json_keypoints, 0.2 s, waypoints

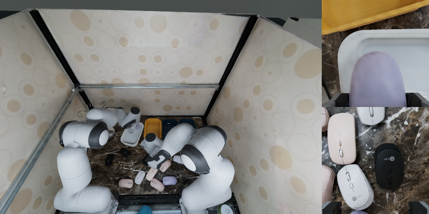R 306 -20 100, 0 -2 -100, 60 80 -1, 72. L 572 147 118, 19 16 -97, -95 27 -14, 57. Camera -91 -49 1128, 66 -4 -75, -3 -100 3
{"right": {"points": [305.8, -18.3, 220.0, 278.5, -57.1, 100.6, 334.1, 16.2, 99.5]}, "left": {"points": [549.9, 127.2, 234.6, 535.6, 156.9, 112.9, 609.1, 136.5, 123.7]}}

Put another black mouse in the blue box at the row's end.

{"right": {"points": [297.0, 3.2, 212.0, 270.2, -36.6, 92.5, 322.8, 41.2, 91.6]}, "left": {"points": [558.5, 125.9, 230.7, 564.3, 150.1, 111.9, 598.4, 139.5, 116.9]}}
